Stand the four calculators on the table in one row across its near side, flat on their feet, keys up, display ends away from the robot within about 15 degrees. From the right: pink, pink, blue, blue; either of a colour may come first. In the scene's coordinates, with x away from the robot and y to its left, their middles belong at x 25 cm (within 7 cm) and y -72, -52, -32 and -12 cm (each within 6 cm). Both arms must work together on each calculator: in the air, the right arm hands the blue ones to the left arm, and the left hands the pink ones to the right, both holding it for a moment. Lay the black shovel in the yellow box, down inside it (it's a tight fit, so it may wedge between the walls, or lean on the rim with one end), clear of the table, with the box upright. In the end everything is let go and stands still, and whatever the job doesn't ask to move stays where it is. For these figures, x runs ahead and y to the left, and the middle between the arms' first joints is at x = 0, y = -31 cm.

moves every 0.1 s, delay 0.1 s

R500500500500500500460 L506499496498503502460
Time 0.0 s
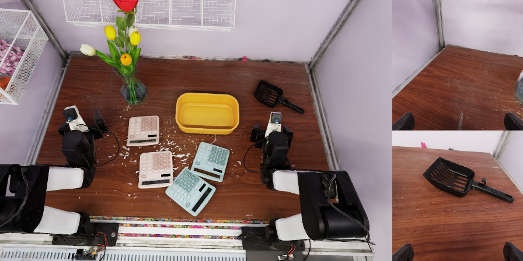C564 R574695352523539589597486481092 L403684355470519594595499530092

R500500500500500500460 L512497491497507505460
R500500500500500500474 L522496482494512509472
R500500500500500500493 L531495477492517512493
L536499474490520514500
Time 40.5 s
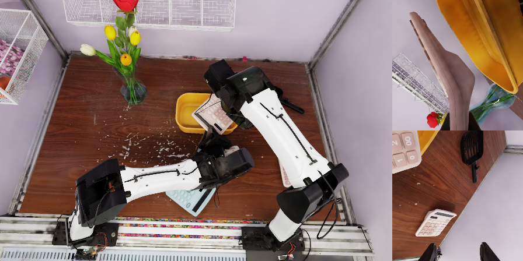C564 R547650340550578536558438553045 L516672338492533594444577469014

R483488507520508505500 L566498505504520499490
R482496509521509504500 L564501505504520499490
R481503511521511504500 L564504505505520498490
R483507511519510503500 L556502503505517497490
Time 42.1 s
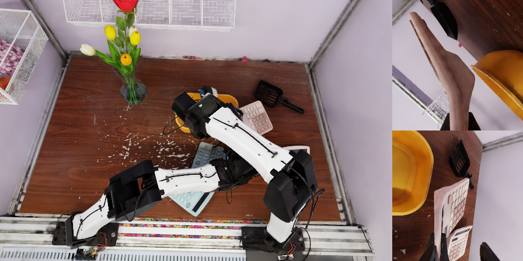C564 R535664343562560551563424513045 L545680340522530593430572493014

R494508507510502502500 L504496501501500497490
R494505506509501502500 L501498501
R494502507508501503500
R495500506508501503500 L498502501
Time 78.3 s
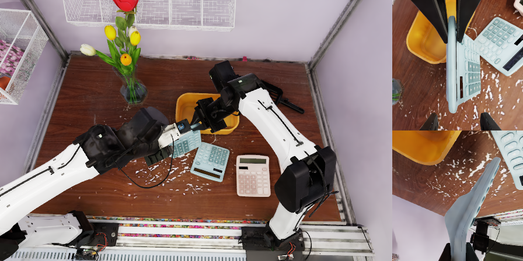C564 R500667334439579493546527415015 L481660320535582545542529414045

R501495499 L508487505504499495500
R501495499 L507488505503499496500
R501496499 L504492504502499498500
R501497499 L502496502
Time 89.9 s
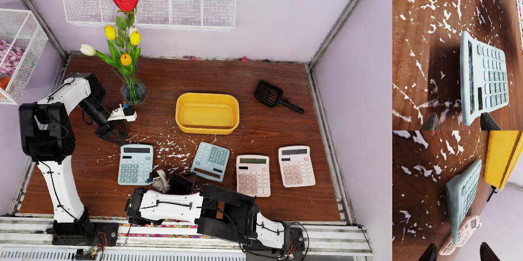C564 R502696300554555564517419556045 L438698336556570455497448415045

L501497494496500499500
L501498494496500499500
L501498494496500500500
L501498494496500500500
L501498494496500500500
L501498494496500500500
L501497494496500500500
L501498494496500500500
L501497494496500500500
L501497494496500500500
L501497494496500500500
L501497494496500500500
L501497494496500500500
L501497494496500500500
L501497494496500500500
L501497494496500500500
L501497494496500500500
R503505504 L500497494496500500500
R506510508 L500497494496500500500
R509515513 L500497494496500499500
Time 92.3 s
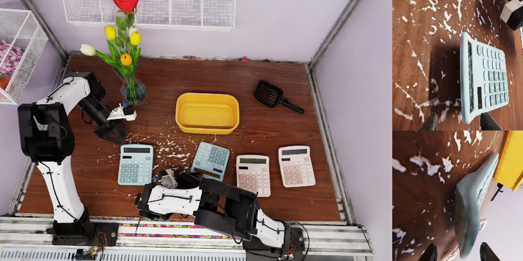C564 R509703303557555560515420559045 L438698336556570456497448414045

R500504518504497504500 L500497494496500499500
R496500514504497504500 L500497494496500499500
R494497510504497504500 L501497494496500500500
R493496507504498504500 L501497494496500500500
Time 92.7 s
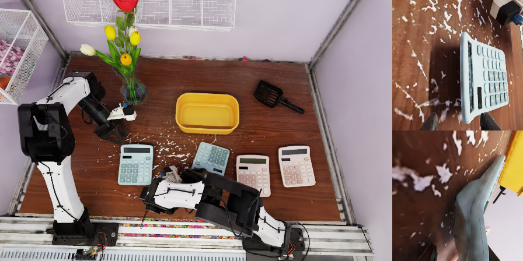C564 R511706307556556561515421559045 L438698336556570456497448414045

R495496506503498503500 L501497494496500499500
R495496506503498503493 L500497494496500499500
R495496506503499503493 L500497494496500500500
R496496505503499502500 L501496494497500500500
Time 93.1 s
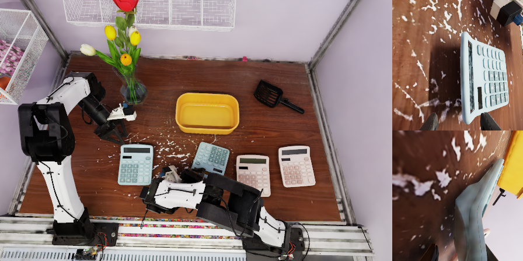C564 R511706307555557562516421559041 L438698336556570455497448415045

R498496504 L501495494497500500500
R498497502 L500495494497500500500
R499497501 L500495494497500500500
R500498501501500500493 L500495494497500500500
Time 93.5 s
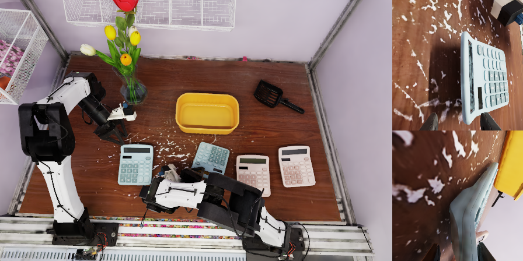C564 R510706308554556563517419557039 L438698336556570455497448415045

R500499500500500500493 L501495494497500500500
R500499500500500500484 L500495494497500500500
R500500500500500500487 L500496494497500500500
R500500500500500500494 L500496494497500500500
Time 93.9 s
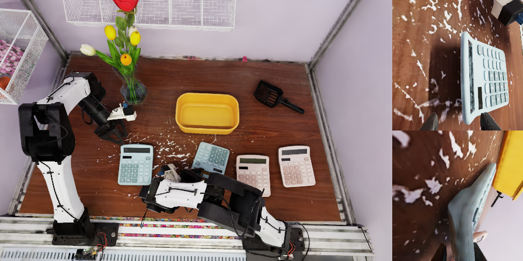C564 R510705309554555564516419557024 L438698336556570455497448415045

L500496494497500500500
L501496494497500500500
L500496494497500500500
R500501499500500500479 L500496494497500500500
R500501500500500500479 L500496494497500500500
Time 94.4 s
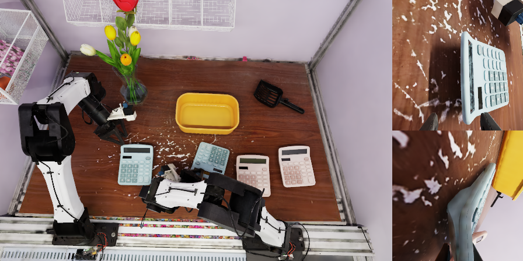C564 R510705309554555564516419556017 L438698336556570455497448415045

R500502499499501501486 L500496494497500500500
R500502499499501500486 L500496494497500500500
R499492498499501501486 L500496494497500500500
R498481497 L500495495497500500500
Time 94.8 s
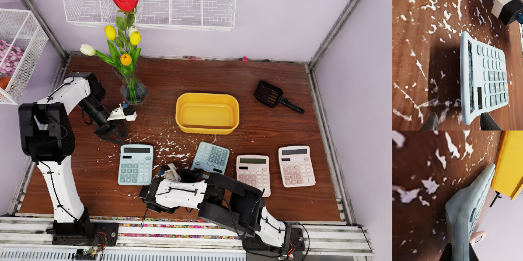C564 R510705309553555564516419556015 L438699336556570455497447415045

R496469489500501503490 L500495495
R495457483501501505490 L500495495
R497456481502501505490 L500495495
R497461471502502506490 L500495495
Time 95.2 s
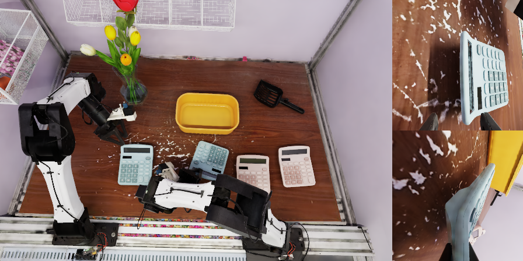C564 R508698307551558564522420556015 L438699336556570455497447415045

R499468465502503507490 L500496495
R499472460502504508490 L501496495497500500500
R502478470501504506490 L501497495497500500500
R504476471501508510490 L500497495497500500500
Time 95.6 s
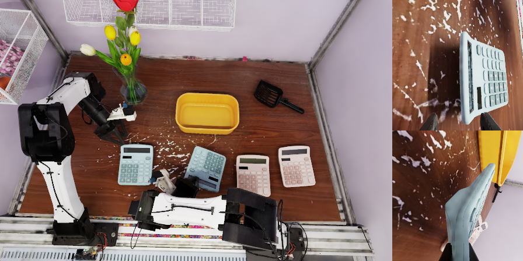C564 R504689296545561565529421554015 L438698336556570455497448415045

R507474469500511513490 L500497495497500499500
R507476473500510512490 L500497495497500499500
R508475478499512514490 L501497495497500499500
R511476485497515515490 L501497495497500499500
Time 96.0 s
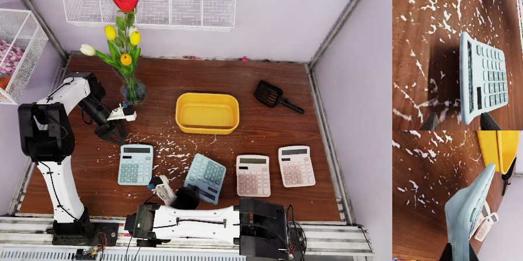C564 R504683288541567562544426551015 L438698336556570455497448415045

R512476491495518517490 L501497495497500499500
R512475493494518518490 L501497495497500499500
R512477497494520518490 L501497495497500499500
R512480498493520516490 L501497495497500499500
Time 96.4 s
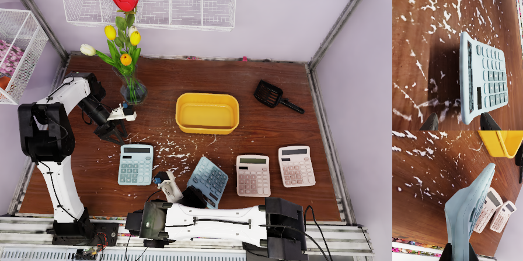C564 R506677285535577553565439545015 L438698336556570455497448415045

R510484500492521515490 L501497495497500499500
R508487501491522514490 L501497495497500500500
R507488502491522514490 L500497495497500500500
R506488502491522513490 L500497495497500500500
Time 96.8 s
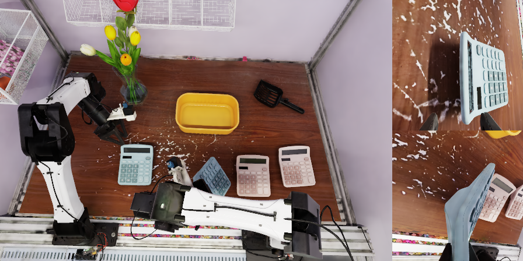C564 R508672287531586540583455533015 L438698336556570455497448415045

R507488501490522513490 L500497495497500500500
R507489501490523513490 L501497495497500500500
R509490500489523512490 L500497495497500500500
R509491499489523512490 L500497495497500499500
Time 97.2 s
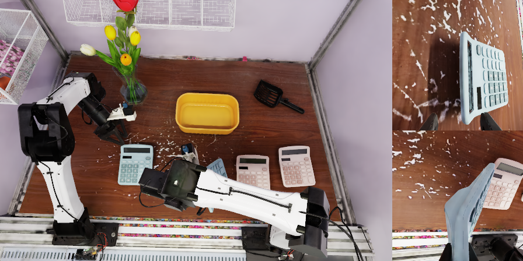C564 R510669289526593526594470515015 L438698336556570455497448415045

R509492499488523511490 L501493496499498499500
R509493498488523511490 L502489497501497499500
R508494498488523511490 L503484498504495499500
R506494497488523511490 L503480501508493499500
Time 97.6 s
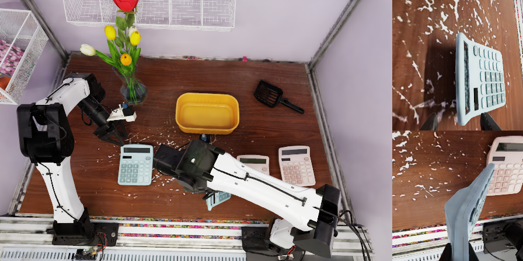C564 R513668291519597512598482493015 L439697334557569455497448415045

R504496497487523510490 L504478503510491498500
R501498498487524510490 L504478507513489498500
R498499499486524510490 L506477506515489498500
R495499500486524510490 L509477506516490499500
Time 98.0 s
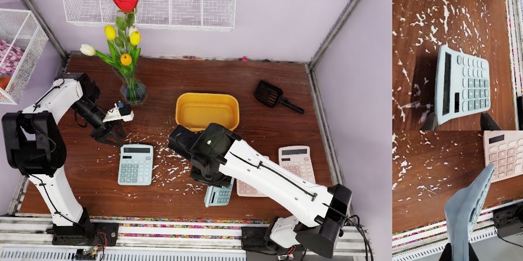C564 R516667293510599498595490470015 L440688330560570461501451413045

R492500502486524510490 L512477506517491501500
R489500503486523510490 L515479508517492502500
R485502505486523510490 L518482506515493502500
R481504508485524509490 L520484506514494503500
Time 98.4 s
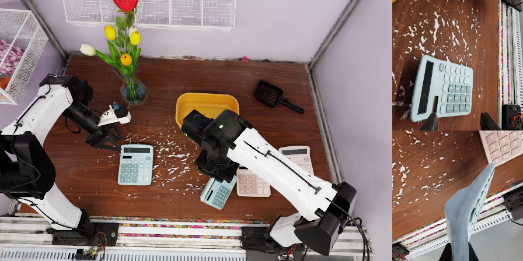C564 R517667295500599486585493448015 L443677322562572469508455411045

R478506511485524509490 L523487507513494503500
R476507513484524509490 L526487508513494504500
R474507514484524509490 L530490511513493504500
R473507516484525510490 L533491515514492504500
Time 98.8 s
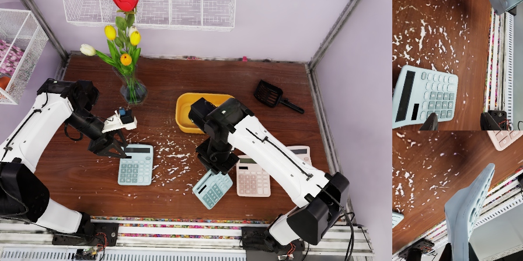C564 R514669299489596475571490430015 L450669313559575471511457411045

R469508518485525510490 L536494520514491504500
R467509519485525510490 L538495525515490503500
R464510520485524511490 L538499530516490502500
R465510520486522511490 L535501535516489500500
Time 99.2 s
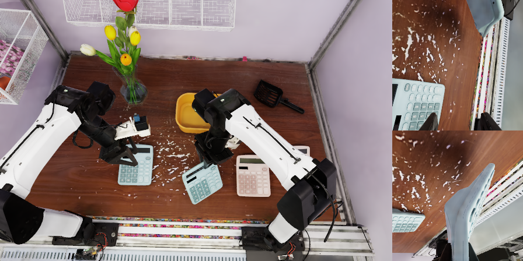C564 R509672305476592468553485416015 L460665307556578472515458411045

R469508516488518510490 L529502538517490499500
R472506514489516509490 L527501540517491498500
R474504512490514508490 L525500539517492497500
R477503511491512508490 L525498538518494496500
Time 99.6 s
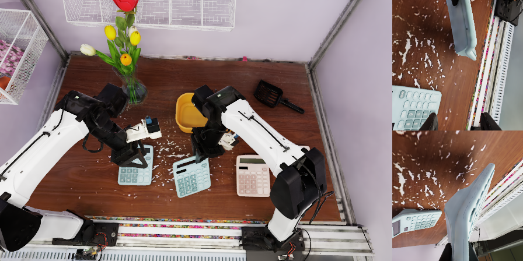C564 R503676310465587466538480410015 L466665306554581475521458412045

R479503510491510507490 L523498537518494495500
R482502508492508507490 L521497537518495494500
R483502507493507506490 L521496537518495494500
R484502506493506506490 L522496537518496494500
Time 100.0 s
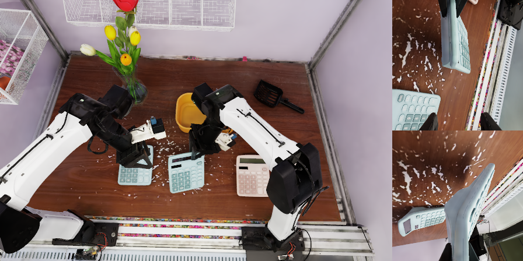C564 R500677313459584465530477408015 L469666306553581477524459412045

R484502506493506506490 L524496536518496494500
R485503506493506506490 L524496535518496493500
R487502505494505506490 L521495536517496493500
R488500503495503505490 L518495536517496493500
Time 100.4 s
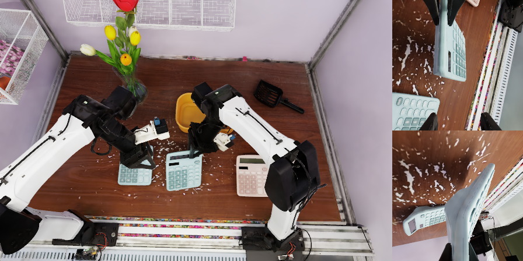C564 R498678315456583465526475407015 L471666305553582478525460412045

R489500501495502505490 L517494537517497493500
R490500500495501504490 L517494536518497493500
R490500500495501504490 L516494536518498493500
R490501500495501504490 L516494536518498493500
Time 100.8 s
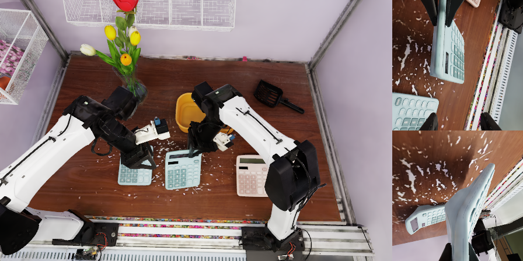C564 R498678315455582466525475407015 L471666306553582478527460413045

R492500500496501504490 L516494534517498493500
R494499499497501503490 L515494531515499494500
R496498500 L514494527514499494500
R498498500 L513494524512500494500
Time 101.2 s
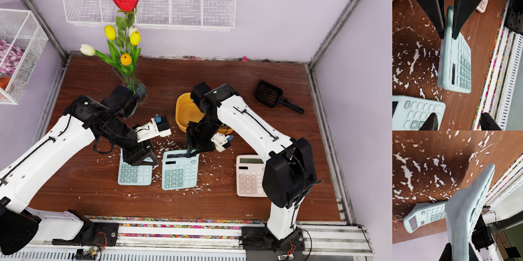C564 R496678315452580463525472407015 L473666309554582484527464411045

L511494521510500494500
L509495516508500495500
L507496513506500496500
L505497509504500497500
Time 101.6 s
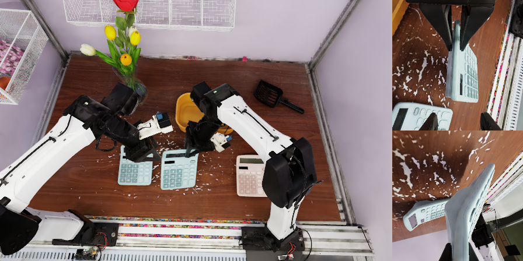C564 R495678315451579463525472407015 L475666312557581489527469409045

L504498506
L502499503
hold
hold
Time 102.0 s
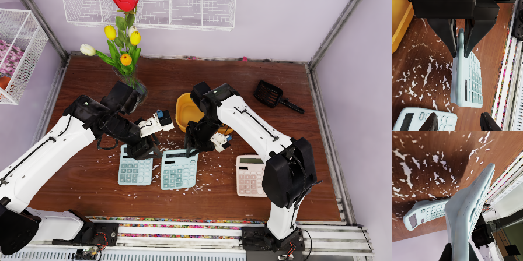C564 R495678315451579463525472407015 L476665314559581492526472408045

hold
hold
hold
hold
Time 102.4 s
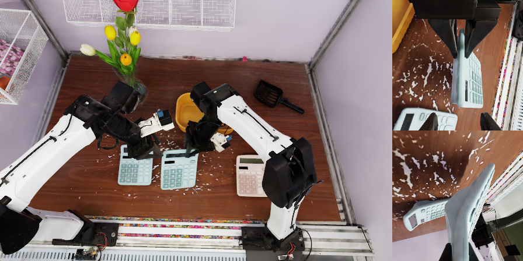C564 R495678315451579463525472407015 L476665314559581492526472408045

hold
L506505499500502499500
L511511499500503498500
L510510500500503498500
L510514499
L509516498
L509518496499501499500
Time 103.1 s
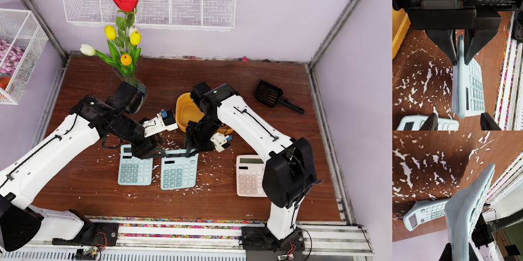C564 R495678315451579463525472407015 L479667315560580491523472407045

L509516497
L506513498
L506511499
L505513498
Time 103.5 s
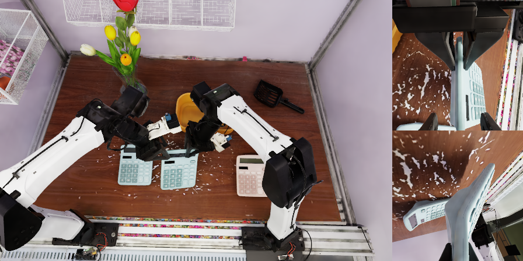C564 R495678315451579463525472407015 L481669315561579491522472407045

L506514497
L505514497
L503512497
L501510498
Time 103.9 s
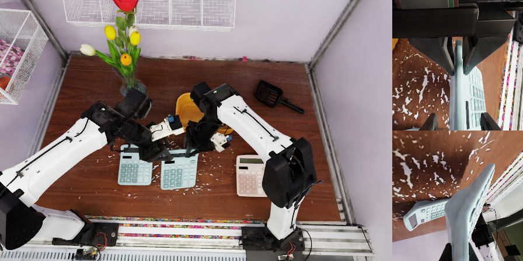C564 R495678315451579463525472407015 L483671314561579490522472407045

L499509497
L499508497
L499509497499500501491
L499508497499500501491
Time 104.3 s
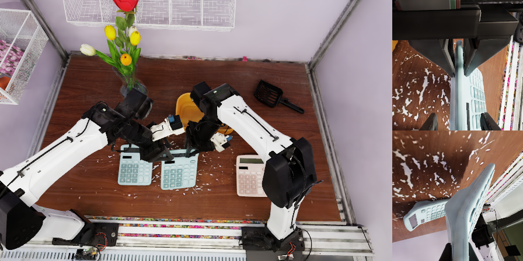C564 R495678315451579463525472407015 L483672315561578491522472407044

L499507497499500501495
L499503499
hold
hold
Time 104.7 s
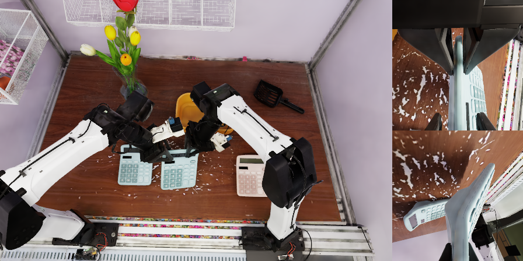C564 R495678315451579463525472407015 L483673314561579490522471407037

L499500500500500500490
L499501500500500500490
L500500500500500500467
L500500500500500500472
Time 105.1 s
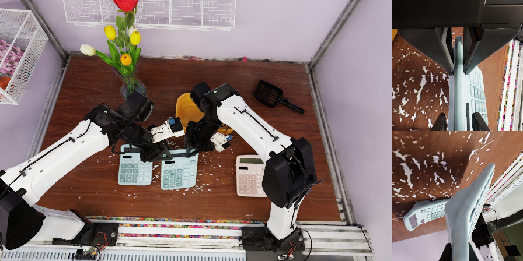C564 R495678315451579463525472407015 L483674314561579490522471407021

L500499500500500500486
L500499500500500500486
L500499500500500500486
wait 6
R500500500500500500532
R500500500500500500532
R500500500500500500524
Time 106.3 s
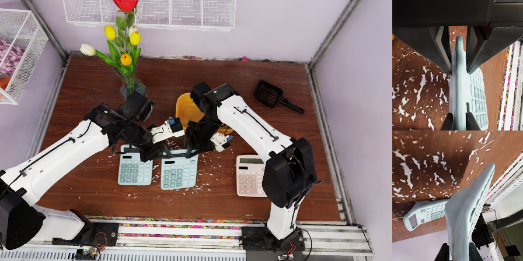C564 R495678315451579463525472407033 L483674314561579490522471407014

hold
R505494504
R509487509501499500500
R519480516504495500500 L503503503498501498490
R527478521506491501500 L505506506495503497490
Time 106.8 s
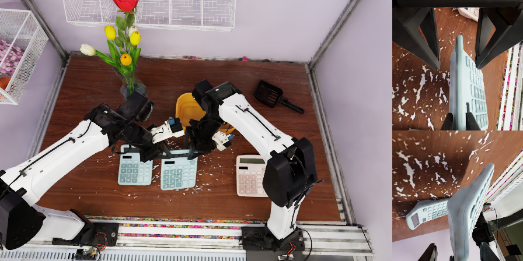C564 R497676317451579464524473407045 L483674314560579489522470407014

R526485514505491499500 L506506506494503496490
R531497511507486498500 L510508510490505492490
R532505510509481498500 L513508513486506488490
R535510514512476498500 L516511516483506485490
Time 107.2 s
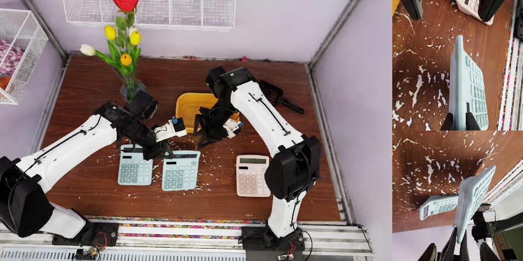C564 R505671324451581467531480407045 L485679316560578482520463409014

R536512517514474499500 L517514514481507484490
R537513518515473499500 L516513510480507482490
R537512518516472499500 L516511510480507481490
R536511519516471499500 L515514508481506481490
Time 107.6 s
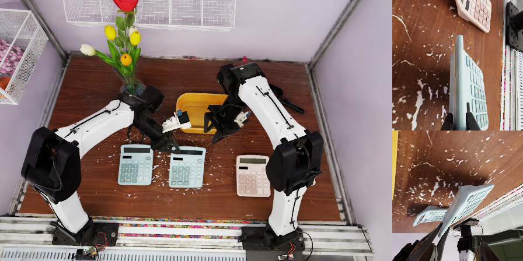C564 R515674329458585468549492413045 L490687322566567465512445417014

R537511519515470499500 L513517507482504482490
R537511520515470499500 L509520503485503485490
R538511519514470499500 L506520502489501488490
R538509519514470498500 L504516502493500490490
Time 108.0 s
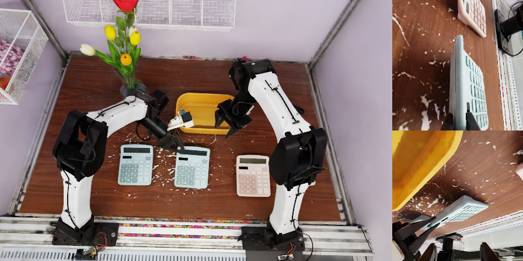C564 R526677336465590473568504427045 L493697325571552453502432427014

R537508520514470498500 L502516503496500493490
R537508522514470499500 L500515505499500495490
R537508522514470499500 L499516506
R537508524514470499500 L497513505
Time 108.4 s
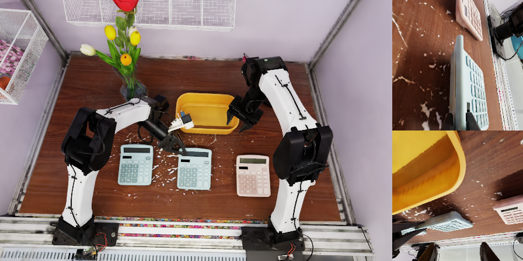C564 R537680341471593477584513447045 L495701325574544450498427432014

R536508525515469498500 L497511505
R535508527516469499500 L497511505503501500532
R535508528516469499500 L496511504503501501532
R535508530516469499500 L496510504502501501526
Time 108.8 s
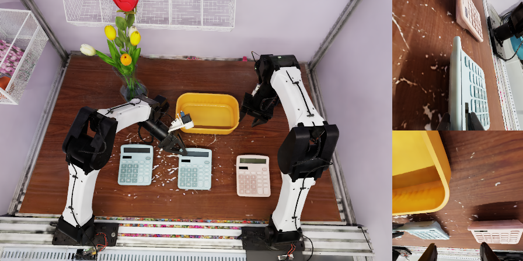C564 R548682347476595482594518471045 L495702325575544450497427432032

R535508531516469498500 L496507502
R535508531516469498500 L491503505
R535508530516470498500 L486497506
R535507531516470498500 L480490509
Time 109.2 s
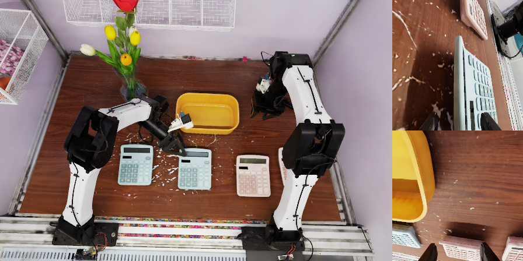C564 R559684354480597489598520497045 L494703327574545451496429429045

R535507531516470498500 L476486509
R534507532516470498500 L478487505496500501500
R534507531516470498500 L481490500495501501500
R533507531516470498500 L488495494495502502500
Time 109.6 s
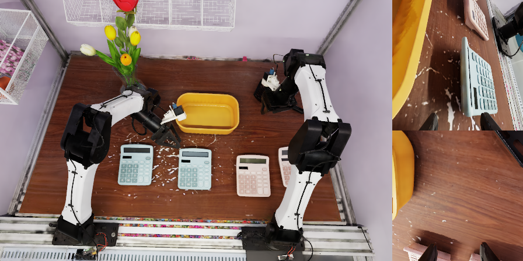C564 R571686360482598497595518524045 L488700333576546453497431427045

R533507530516469498500 L494497492495502502500
R533507530517469498500 L497498491495501502500
R532507530517470498500 L498498492495501501500
R530507529517470499500 L499499493496500501500
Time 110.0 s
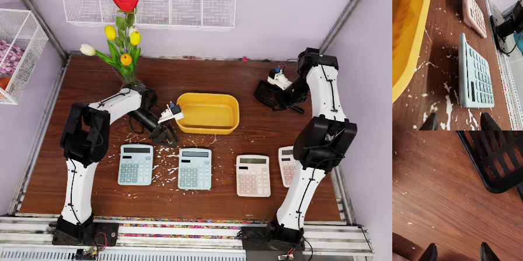C564 R582688367483598505587512549045 L486699333575545452496431428045

R529507530517470500500 L499499494496500501500
R526507528517471500500 L499499495496500501500
R523506526516473500500 L499499495497500501500
R516505521514477500500 L500500497
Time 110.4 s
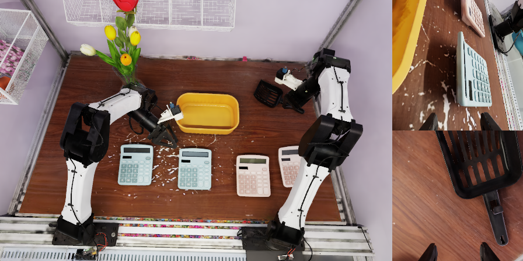C564 R593691373482597514572503569045 L486699332575545451496429430045

R512503520512480500500
R509502517511483500500
R508502516510485501500
R507503513508487501500
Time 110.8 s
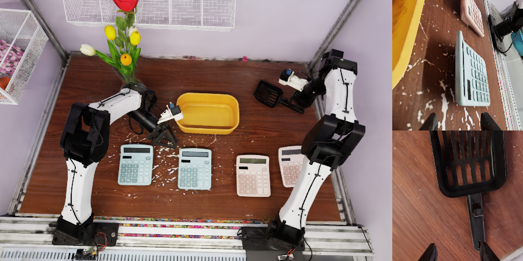C564 R598692376480596520560496580045 L486699332574545450497428430045

R506502512507490501500
R506503511507491501500
R505502510506491501500
R506502511507491500500
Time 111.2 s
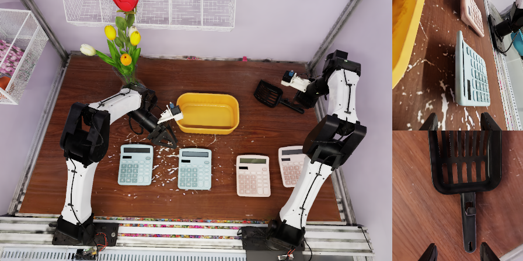C564 R601693378479595522553492584045 L486699332574545450497428430045

R505503510506493500500
R501503507504494501500
R499502506503496501500
R498502506503497502500
